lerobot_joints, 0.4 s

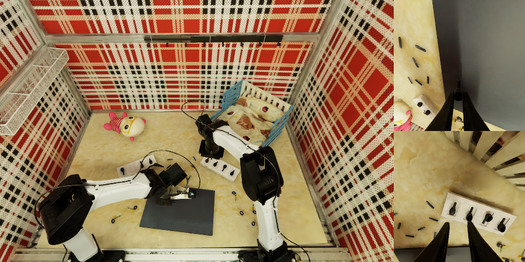R joints 27 120 98 -57 6 39, 406 -119 74, 20 -1 -98, -22 -97 -3, 30. L joints -51 98 58 -36 -12 47, 241 60 43, 31 -6 -95, -94 11 -31, 14. Camera -118 -56 885, 64 0 -77, 0 -100 0
{"right_j1.pos": 26.6, "right_j2.pos": 120.5, "right_j3.pos": 98.4, "right_j4.pos": -57.3, "right_j5.pos": 5.8, "right_j6.pos": 38.8, "right_grip.pos": 34, "left_j1.pos": -51.3, "left_j2.pos": 97.7, "left_j3.pos": 58.1, "left_j4.pos": -35.6, "left_j5.pos": -11.6, "left_j6.pos": 47.0, "left_grip.pos": 15}

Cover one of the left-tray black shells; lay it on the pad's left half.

{"right_j1.pos": 23.2, "right_j2.pos": 126.2, "right_j3.pos": 104.6, "right_j4.pos": -68.5, "right_j5.pos": -0.2, "right_j6.pos": 47.3, "right_grip.pos": 34, "left_j1.pos": -51.2, "left_j2.pos": 99.1, "left_j3.pos": 58.5, "left_j4.pos": -36.1, "left_j5.pos": -13.8, "left_j6.pos": 46.9, "left_grip.pos": 10}
